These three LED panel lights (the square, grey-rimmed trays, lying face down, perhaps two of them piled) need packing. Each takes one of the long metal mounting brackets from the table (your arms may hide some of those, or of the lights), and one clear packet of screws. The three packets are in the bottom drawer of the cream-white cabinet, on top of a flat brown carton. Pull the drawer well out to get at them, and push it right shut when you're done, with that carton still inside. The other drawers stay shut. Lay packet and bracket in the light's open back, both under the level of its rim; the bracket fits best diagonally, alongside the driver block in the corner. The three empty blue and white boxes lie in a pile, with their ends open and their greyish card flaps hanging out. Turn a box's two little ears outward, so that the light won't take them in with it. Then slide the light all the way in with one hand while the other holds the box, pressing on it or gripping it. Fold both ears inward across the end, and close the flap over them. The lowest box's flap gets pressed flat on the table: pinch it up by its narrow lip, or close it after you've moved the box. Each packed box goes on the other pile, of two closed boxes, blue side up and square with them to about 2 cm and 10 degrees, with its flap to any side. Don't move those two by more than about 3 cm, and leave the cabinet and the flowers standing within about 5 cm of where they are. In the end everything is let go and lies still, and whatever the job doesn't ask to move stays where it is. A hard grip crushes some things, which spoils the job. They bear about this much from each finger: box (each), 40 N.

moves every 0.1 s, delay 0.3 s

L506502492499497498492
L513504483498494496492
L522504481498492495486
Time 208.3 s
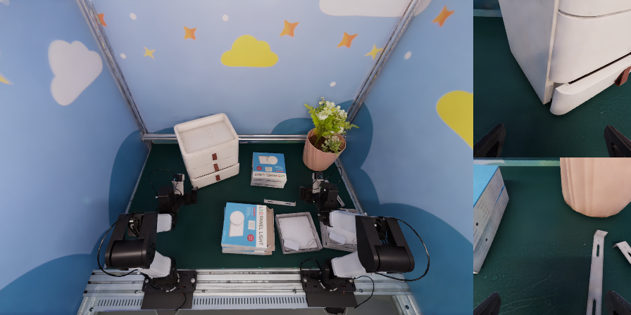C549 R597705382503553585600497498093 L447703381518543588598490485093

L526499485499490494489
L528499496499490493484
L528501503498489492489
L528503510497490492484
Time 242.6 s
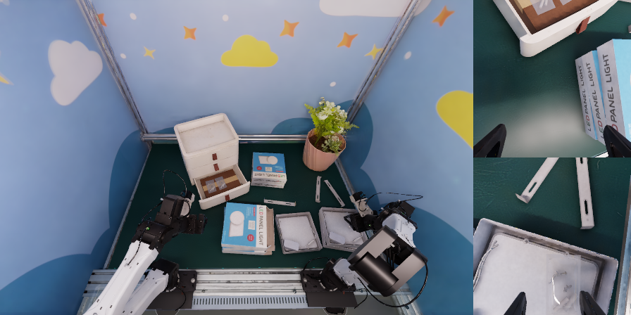C549 R627700345485581556597500526048 L466688333532581549595474481092

R463491505495506502500
R465492505495507501500
R467492506496507500500
R468493508497508499500
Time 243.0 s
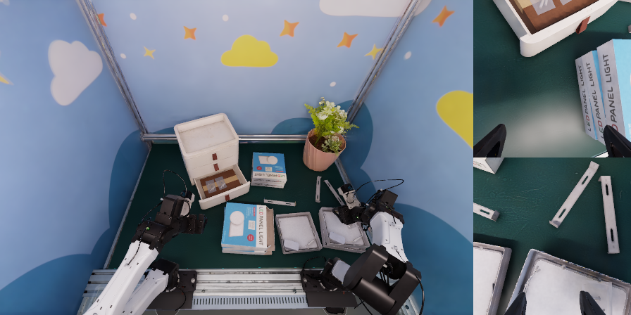C549 R613694350481581556596503529048 L466688333532581549595474481092

R469492510498508498500
R470492513500508498500
R472490516501508497500
R472488519503508497500
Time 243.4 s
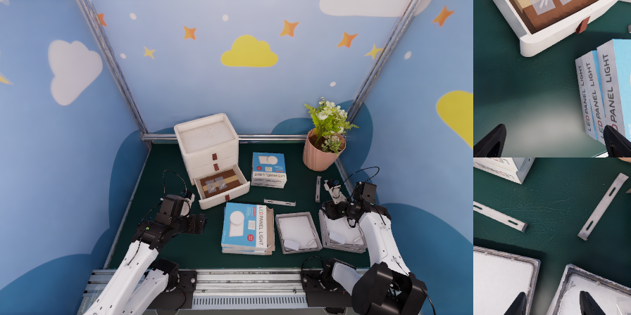C549 R596692352478583552595505531048 L466688333532581549595474481092

R471487522505507497500
R471487525506507497500
R469487527507507497500
R468486528508506498500
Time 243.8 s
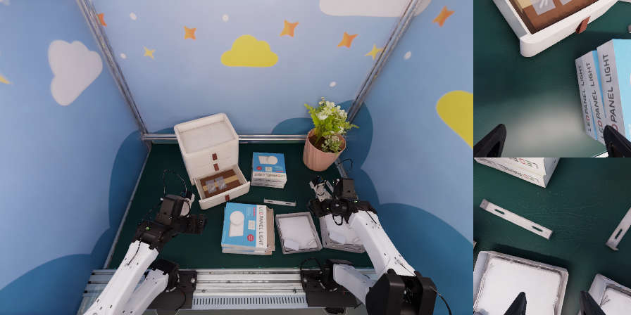C549 R583692354478584549594505533048 L466688333532581549595474481092

R466485528508506499500
R480484524508507499500
R478484524508506499500
R474485525509506499500
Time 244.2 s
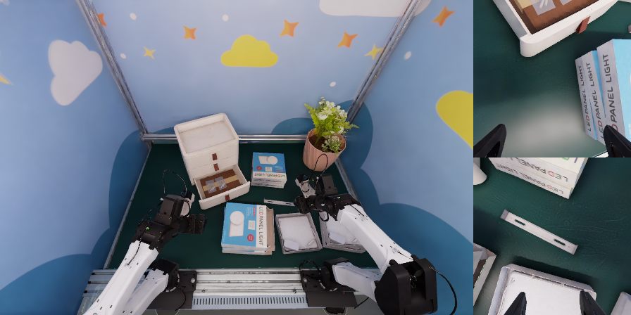C549 R572693357478585548593505535048 L466688333532581549595474481092

R464486526508503499500
R461486527508503500500
R461484528509504501500
R460484528509505501500
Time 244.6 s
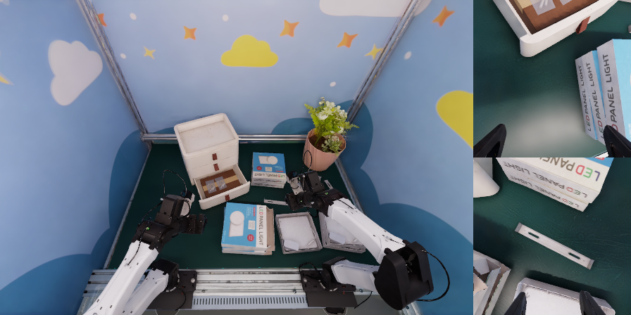C549 R562693361478585548593503537048 L466688333532581549595474481092

R460484528509505501500
R460485528509505500500
R460486527508505501500
R459487526508504501500
